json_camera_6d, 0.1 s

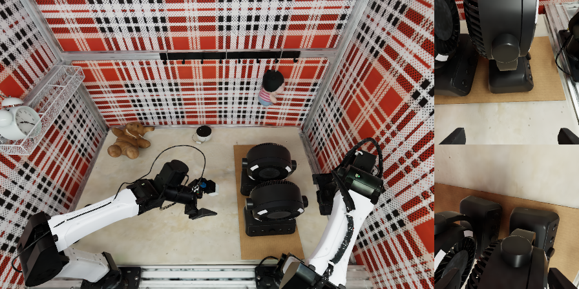R 334 165 691, 4 30 95, 9 95 -31, 74. L -13 196 724, 84 33 43, -2 81 -58, 73. Camera 902, -1 -63 -77
{"right": {"position": [0.334, 0.165, 0.691], "rotation": [0.995, -0.095, -0.014, 0.086, 0.948, -0.307], "gripper": 0.074}, "left": {"position": [-0.013, 0.196, 0.724], "rotation": [0.539, -0.481, -0.692, -0.019, 0.814, -0.581], "gripper": 0.073}}

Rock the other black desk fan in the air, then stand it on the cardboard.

{"right": {"position": [0.333, 0.165, 0.690], "rotation": [0.995, -0.103, -0.007, 0.096, 0.948, -0.302], "gripper": 0.074}, "left": {"position": [-0.012, 0.196, 0.725], "rotation": [0.541, -0.493, -0.681, -0.009, 0.807, -0.591], "gripper": 0.074}}
